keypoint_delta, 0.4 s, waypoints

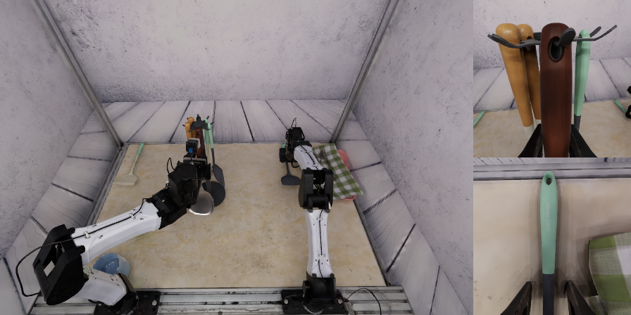R 251 870 777, 0 84 54, 100 1 0, 30. L -127 568 532, 7 5 100, 100 4 -7, 23. Camera 891, 0 74 67, 100 0 0

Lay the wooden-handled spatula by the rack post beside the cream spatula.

R500500500495500500504500500 L485483478490504499536507498
